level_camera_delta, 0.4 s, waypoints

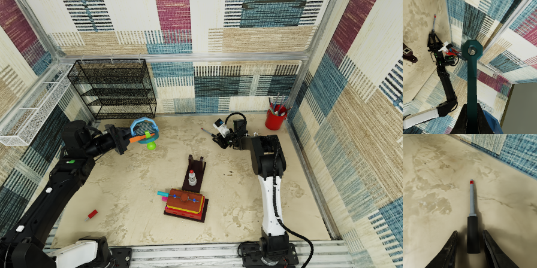R 70 866 683, -64 56 53, 65 2 76, 36. L -240 543 466, 75 16 64, -21 -87 46, 10. Camera 881, -1 77 63, 100 2 0

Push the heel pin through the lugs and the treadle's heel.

R494502509502501500501 L500500500500500500490
